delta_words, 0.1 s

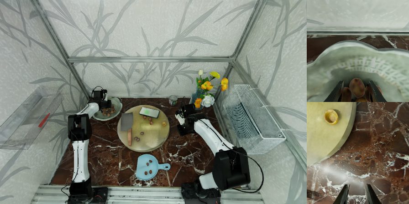R 165 755 423, -13 95 29, 93 1 38, 31. L -401 844 741, 1 73 68, 100 0 -2, 39. Camera 888, -2 75 67, 100 2 0

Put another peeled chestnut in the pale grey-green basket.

R up 2 tipaway 0 close 1 L up 24 tipaway 0 close 1
